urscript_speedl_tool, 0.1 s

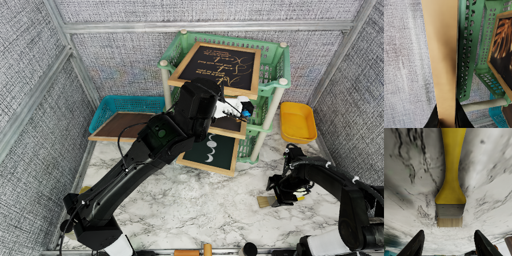R 311 848 347, -34 94 -4, 10 0 -100, 62. L 50 389 468, 27 17 95, -5 99 -16, 14. Camera 893, -1 77 64, 100 1 0

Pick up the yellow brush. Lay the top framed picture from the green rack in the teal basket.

speedl(in_tool([0.003, 0.003, -0.002, 0.00, 0.00, 0.00]), a=5) # right
rq_move(80) # right
speedl(in_tool([0.000, 0.000, 0.000, 0.00, 0.00, 0.00]), a=5) # left
rq_move(255) # left
